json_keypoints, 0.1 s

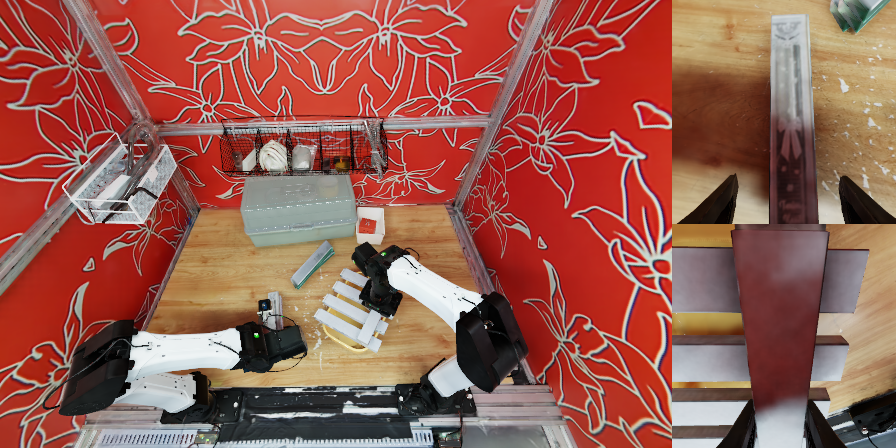R 206 -172 105, -1 0 -100, -52 -85 1, 32. L 161 132 57, 56 11 -82, 15 -99 -3, 71. Camera -134 -63 859, 67 0 -74, -3 -100 -3
{"right": {"points": [206.8, -172.1, 225.0, 219.9, -150.3, 104.8, 192.5, -194.6, 105.1]}, "left": {"points": [94.0, 119.2, 156.1, 167.9, 87.3, 56.1, 154.0, 177.5, 58.8]}}

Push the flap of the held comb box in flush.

{"right": {"points": [190.1, -165.2, 258.0, 215.5, -150.0, 139.5, 197.8, -191.6, 139.0]}, "left": {"points": [95.4, 120.4, 188.6, 169.8, 82.0, 91.1, 156.6, 172.7, 88.4]}}
